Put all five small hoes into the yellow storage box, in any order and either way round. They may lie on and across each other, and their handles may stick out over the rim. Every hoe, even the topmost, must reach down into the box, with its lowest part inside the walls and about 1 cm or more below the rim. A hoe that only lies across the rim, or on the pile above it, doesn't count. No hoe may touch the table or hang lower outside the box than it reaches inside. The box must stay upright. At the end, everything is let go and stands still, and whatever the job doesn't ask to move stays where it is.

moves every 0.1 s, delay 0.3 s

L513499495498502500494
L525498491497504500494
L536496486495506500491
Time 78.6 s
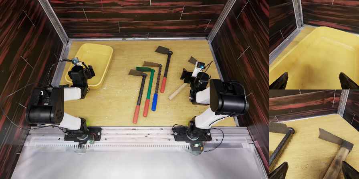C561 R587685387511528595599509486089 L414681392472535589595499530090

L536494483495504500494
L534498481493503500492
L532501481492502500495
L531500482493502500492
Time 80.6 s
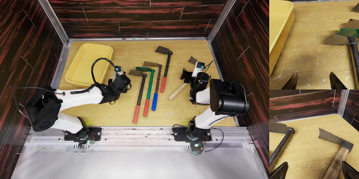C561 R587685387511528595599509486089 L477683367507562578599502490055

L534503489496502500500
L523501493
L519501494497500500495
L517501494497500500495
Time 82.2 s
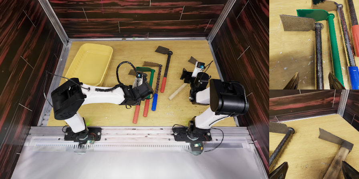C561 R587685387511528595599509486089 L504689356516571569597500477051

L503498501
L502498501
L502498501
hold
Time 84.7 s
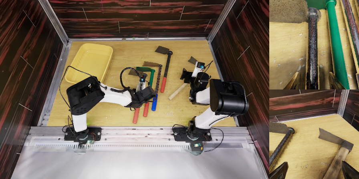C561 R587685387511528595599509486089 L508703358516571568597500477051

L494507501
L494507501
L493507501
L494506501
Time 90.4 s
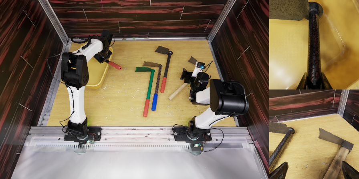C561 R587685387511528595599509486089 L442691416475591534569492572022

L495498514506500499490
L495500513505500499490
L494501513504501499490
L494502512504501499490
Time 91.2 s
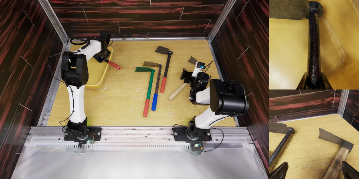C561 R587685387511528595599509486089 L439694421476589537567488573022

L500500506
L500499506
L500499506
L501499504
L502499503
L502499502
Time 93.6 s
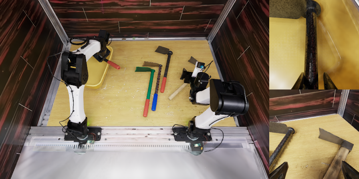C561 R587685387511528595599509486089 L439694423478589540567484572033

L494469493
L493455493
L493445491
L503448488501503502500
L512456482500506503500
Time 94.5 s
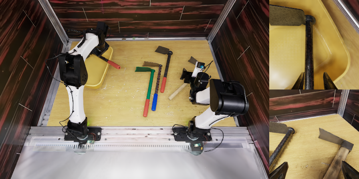C561 R587685387511528595599509486089 L441681422479589540570485570033

L533488479502512505500
L532488481503511505500
L533487483504512505500
L533486482505512504500
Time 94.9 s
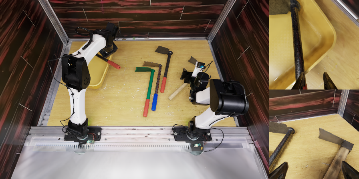C561 R587685387511528595599509486089 L456678416483589543580487559033

L532487481506512504500
L531488480506512504500
L531489479506512504500
L531491479506512503500
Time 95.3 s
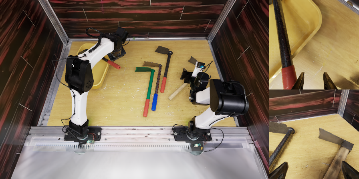C561 R587685387511528595599509486089 L469679410487589545588490547033

L530492478506512503500
L529493478506511503500
L528493477506511503500
L528493477506511502500
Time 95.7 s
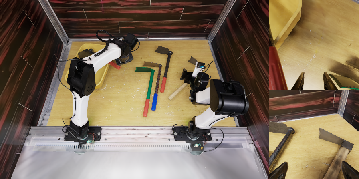C561 R587685387511528595599509486089 L481681403491588547594492533033

L527494476506511502506
L527494476507511502506
L527495476507512502505
L527495476506512502500
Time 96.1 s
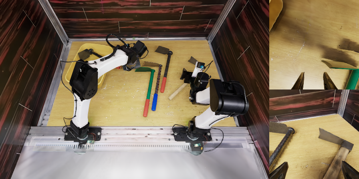C561 R587685387511528595599509486089 L492683394495587549598494520033

L527495476506511502500
L526495476506511501500
L525500475506511502505
L523502475505511502505
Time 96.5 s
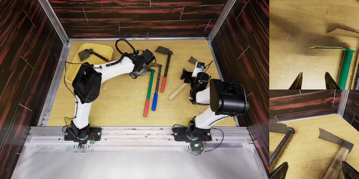C561 R587685387511528595599509486089 L503686385500586551600496505039

L515498484505507502500
L512499487505506501500
L509501489504505502500
L508503489504505503500
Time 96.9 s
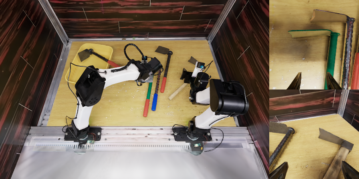C561 R587685387511528595599509486089 L512688377506585552600498493043

L508503489503504503500
L507505490503504503500
L504506492502503503500
L502507494502502503500
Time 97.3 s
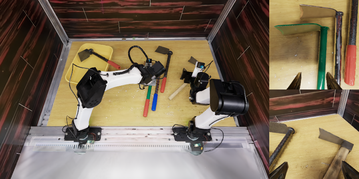C561 R587685387511528595599509486089 L517688373510584554599498486043

L501507495502502503500
L502507495502502503500
L502507494502502503500
L500507495502501503500
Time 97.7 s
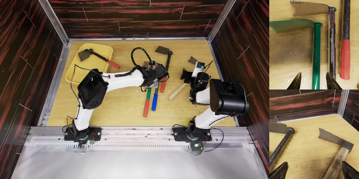C561 R587685387511528595599509486089 L521689369512584554598498481043

L498505498502500502500
L496504500502500502500
L495504501502499502500
L494504500502499503500
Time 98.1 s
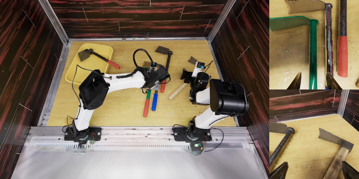C561 R587685387511528595599509486089 L523690368513584553598499479043

L494504500502499503500
L495504500502499502500
L496503499
hold
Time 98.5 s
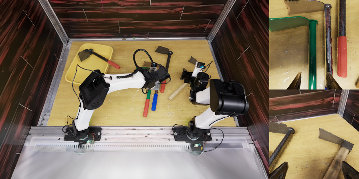C561 R587685387511528595599509486089 L523690368513583554598499479043

L501498500
L502497501
L501497500
L501498500
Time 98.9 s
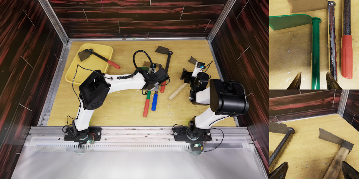C561 R587685387511528595599509486089 L521691367510583555598502479043

L501498500
L501498500
L500498500
L500498500
L500498500
L501510502
L501520504
L500523504
L499528504
L500529503
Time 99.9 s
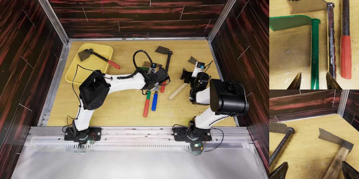C561 R587685387511528595599509486089 L522692368511582556598501479043

L500527502498501501500
L499525502
L498520502
L498518502
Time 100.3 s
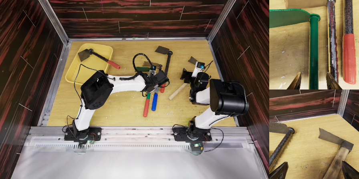C561 R587685387511528595599509486089 L522697368512582556598500479043

L498519502
L497520501
L496522501
L496520501
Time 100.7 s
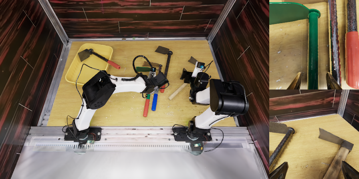C561 R587685387511528595599509486089 L523700368513582556598499479043

L496517501
L496514501
L496512501
L496512501
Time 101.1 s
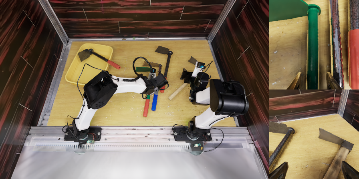C561 R587685387511528595599509486089 L523703368513582556598499479043

L495512501498501502500
L496511500
L498508499
L501503499
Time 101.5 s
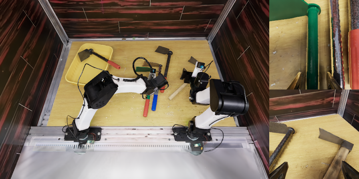C561 R587685387511528595599509486089 L523704368513582556598500479043

hold
hold
hold
hold
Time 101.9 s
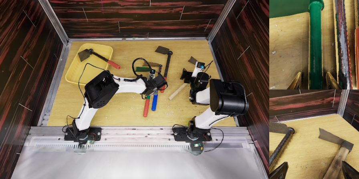C561 R587685387511528595599509486089 L522706369512582555598501478043

L500500499500500500460
L500500499500500500460
L499501499500500501477
L498501499500500501479
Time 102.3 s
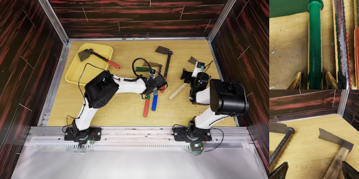C561 R587685387511528595599509486089 L522706368512582555598500478033

L498501499500500501479
L498501499500500501479
L498484499
L498467499
L497444500499499501490
L497421502
L500425504502498497490
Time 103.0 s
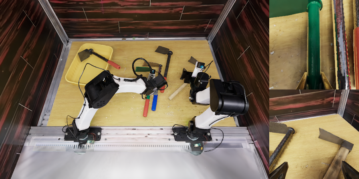C561 R587685387511528595599509486089 L522706368513582555598500478022

L492414512505494493490
L491430512506494493490
L482425516505490493490
L475428521504487493490
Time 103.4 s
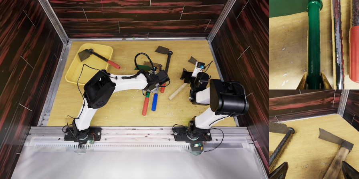C561 R587685387511528595599509486089 L521699367507587550597506477022

L469428524504484492490
L462434525504483491490
L459441524504482492490
L459449522504482492490
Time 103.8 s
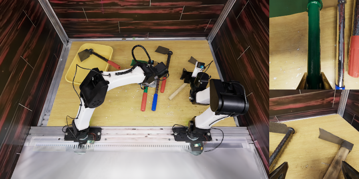C561 R587685387511528595599509486089 L515687370502588548598506484022

L461453523504482492490
L461454522505482492490
L461453523505482492490
L461453524506482492490
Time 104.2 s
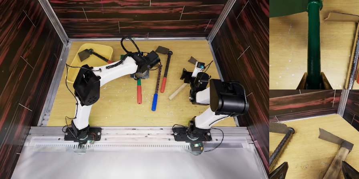C561 R587685387511528595599509486089 L502681377495589544600506500022

L461453523506482492490
L459455523506482493490
L459456522506483493490
L459458522506483494490
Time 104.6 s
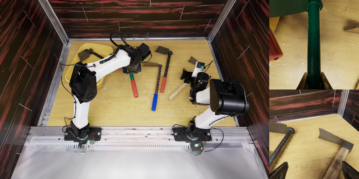C561 R587685387511528595599509486089 L489679384488591539598506517022

L459461521506484495490
L459464521505484496490
L459468521504484496490
L459473521504484497490
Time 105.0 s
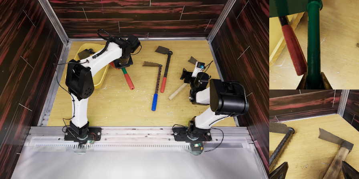C561 R587685387511528595599509486089 L476675390483592534594505534022

L458480521502484498490
L458485520501485499490
L459486520501485499490
L459486520502486499490
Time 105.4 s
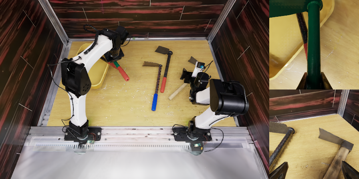C561 R587685387511528595599509486089 L463670397481593531588502548022

L459486519502486499490
L464495517502490499490
L470503514502493499490
L480515510501496498490
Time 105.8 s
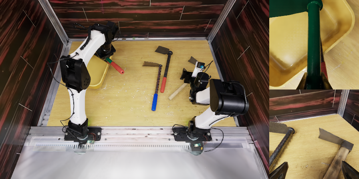C561 R587685387511528595599509486089 L452672403478594524581504559022

L488524510501499497490
L494530510500500496490
L497527512501501495490
L498518513503501496490
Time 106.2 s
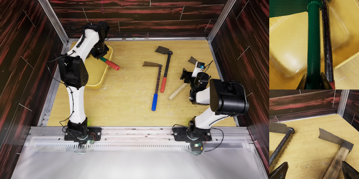C561 R587685387511528595599509486089 L440677407477596518574505567022

L497510514504500497490
L496505514505500497490
L495503513504500498490
L495501511504500499490
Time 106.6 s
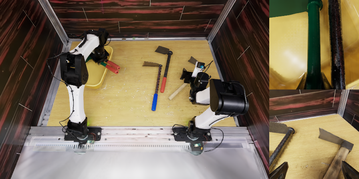C561 R587685387511528595599509486089 L439690407481597512575506566022

L494498510504500500490
L494497510503500500490
L493499510
L492500510
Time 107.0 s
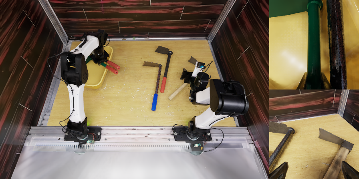C561 R587685387511528595599509486089 L439694409484598513575504566022

L492501511
L494500510
L496499508
L497497506
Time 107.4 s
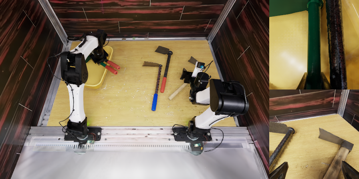C561 R587685387511528595599509486089 L438694411484598514575503566022

L498496505
L498496505
L498496505
L498496505
